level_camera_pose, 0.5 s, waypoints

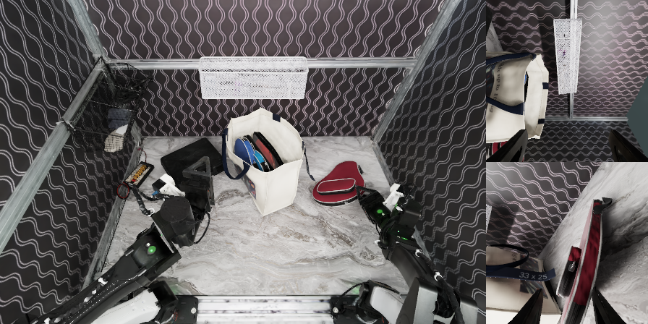R 409 745 466, -16 34 93, 55 81 -20, 49. L -98 526 400, 21 1 98, 1 -100 1, 83. Camera 892, 0 77 63, 100 0 0
R602686367484534593555581480049 L476631350521501598501400501083

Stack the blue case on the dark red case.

R566657386483551584594535498036 L476631350520501598501400501083
